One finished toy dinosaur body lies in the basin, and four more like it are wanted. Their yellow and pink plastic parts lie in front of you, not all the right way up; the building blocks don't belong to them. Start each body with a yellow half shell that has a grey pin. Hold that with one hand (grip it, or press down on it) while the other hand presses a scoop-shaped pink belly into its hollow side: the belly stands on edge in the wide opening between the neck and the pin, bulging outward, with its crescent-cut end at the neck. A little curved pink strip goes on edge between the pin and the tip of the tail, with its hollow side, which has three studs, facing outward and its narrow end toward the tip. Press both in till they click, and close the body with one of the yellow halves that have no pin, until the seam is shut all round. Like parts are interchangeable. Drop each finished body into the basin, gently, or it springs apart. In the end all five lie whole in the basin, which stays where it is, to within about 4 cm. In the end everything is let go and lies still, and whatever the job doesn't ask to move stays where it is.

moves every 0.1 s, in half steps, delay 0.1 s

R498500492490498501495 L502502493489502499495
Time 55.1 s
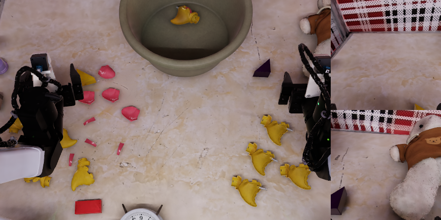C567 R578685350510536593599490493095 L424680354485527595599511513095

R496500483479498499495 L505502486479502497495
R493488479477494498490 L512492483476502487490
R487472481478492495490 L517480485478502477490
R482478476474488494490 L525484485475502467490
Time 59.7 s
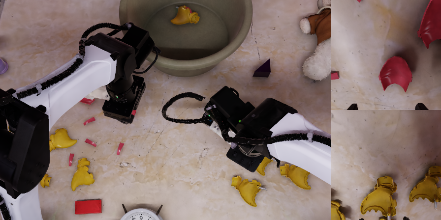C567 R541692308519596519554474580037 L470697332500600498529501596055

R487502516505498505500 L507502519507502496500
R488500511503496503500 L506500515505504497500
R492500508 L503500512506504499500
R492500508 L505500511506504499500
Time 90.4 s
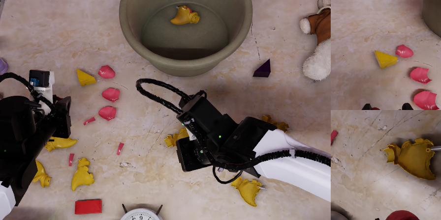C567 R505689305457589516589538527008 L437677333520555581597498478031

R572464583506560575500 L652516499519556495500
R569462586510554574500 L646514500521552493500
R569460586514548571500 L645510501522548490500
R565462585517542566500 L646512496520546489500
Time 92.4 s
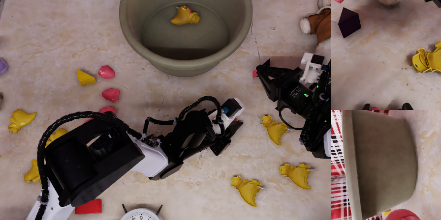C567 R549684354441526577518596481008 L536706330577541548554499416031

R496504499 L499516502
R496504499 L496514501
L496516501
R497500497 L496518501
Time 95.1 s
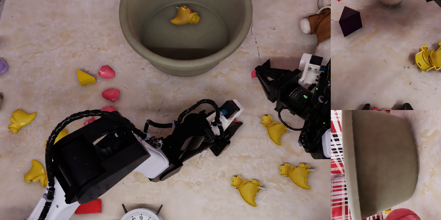C567 R549684353440524576517597483008 L536708331578538550554499416031

L497518497
L497518497496500507500
L497518497496500507500
L495518497496500507500
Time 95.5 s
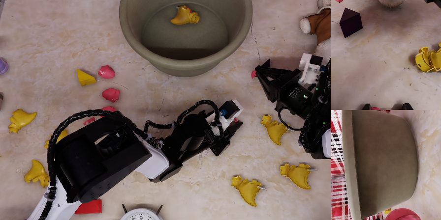C567 R549684353440524576517597483007 L536708331578537550554499416031

L495518497496500507500
L497518497496500507500
L497518497496500507500
L497518497496500507514
L495518497496500507514
L496516499495500505509
L494516501495500505500
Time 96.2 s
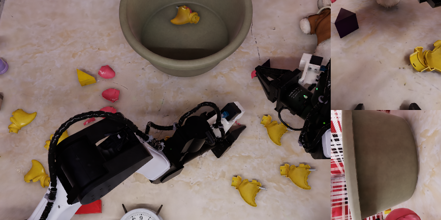C567 R549684353440524576517597483007 L537708329579537550554499416044

L494514501
L494514501
L485488498499502511500
L473460492502502516500
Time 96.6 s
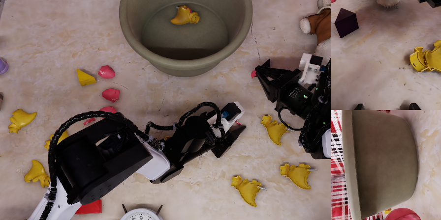C567 R549684353440524576517597483007 L537708329578537550554499416044

L432440476508504523500
L396422464515506525500
L377410463524508521500
L381402468531510517500
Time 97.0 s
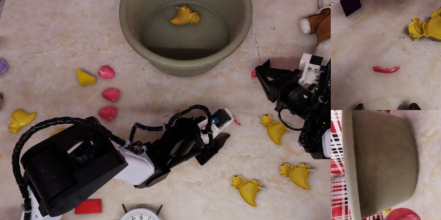C567 R549684353440524576517597483007 L524707323572552547552506415044

L387402471536514512500
L392404472537514509500
L406402480541514500500
L420402487544514495500
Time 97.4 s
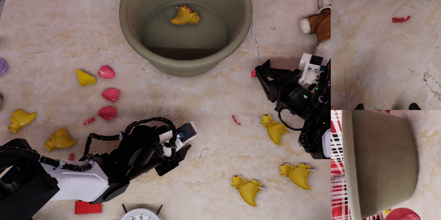C567 R549684353440524576518597483007 L500700316565558550547521414044

L448426499541512492500
L466448504537510491500
L495472512528510489500
L517476518523510486500
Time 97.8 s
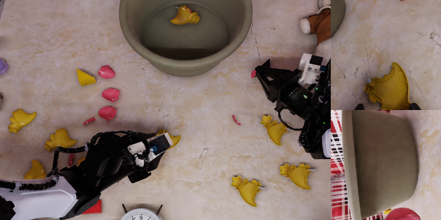C567 R549684353440524576518597483007 L486700312562558553543531415044

L531468523520508483500
L535454524522508480500
L534438527523506478500
L531438523521506478500
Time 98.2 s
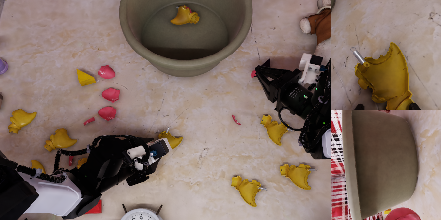C567 R549684353440524576518597483007 L485706312561560552541532415044

L528438522520506481500
L528438522520506481500
L528438522520506481500
L528438522520506481500
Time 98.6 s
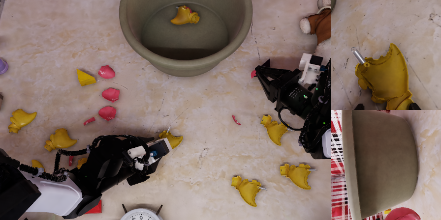C567 R549684353440524576518597483007 L485706312561560552541532414044

L528438522520504481500
L526442520518502481500
L521450517515502484500
L513466511510500489500
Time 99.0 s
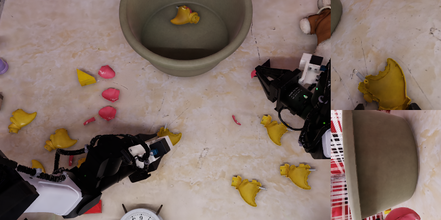C567 R549684353440524576518597483007 L488701314565554553541534415044

L505484505505500495500
hold
hold
L498506499
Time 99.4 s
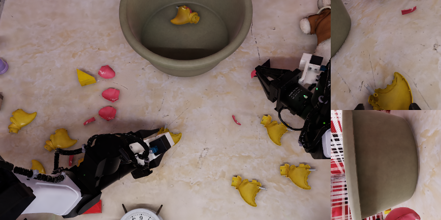C567 R549684353440524576518597483007 L489698315567549555542536417044

L498506499
L498506499
L498506499
L498506499
L498506499
L498506499
L498506499
L498506499
L498506499
L498506499
L498506499
L500504484491506506495
L500502469484514510495
L525468461489532505494
L551432458497548497500
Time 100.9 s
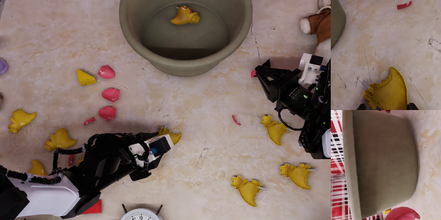C567 R549684353440524576518597483007 L489698313568553551539534414039

L583434444500564494500
L599452426501576496500
L613484408498582500500
L620500396499588502500
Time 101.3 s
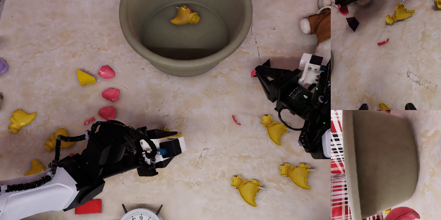C567 R549684353440524576518597483007 L501687309581548533516535408036

L619514408500580502500
L615514424503572497500
L594526441503554497500
L572536451501538498500
